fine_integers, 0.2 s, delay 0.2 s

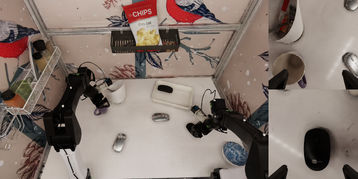R 277 -290 73, 28 21 -94, 55 -83 -3, 84. L 410 237 174, 18 -43 -88, -83 -55 9, 86. Camera -107 62 871, 65 0 -76, -2 -100 -2
27709,-28984,7280,-28481,-8548,-5003,8437,40996,23693,17394,24631,-12949,5379,8577

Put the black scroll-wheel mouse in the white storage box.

27621,-29464,7261,-28759,-8371,-4850,8470,41078,23758,17076,24663,-12907,5241,8660
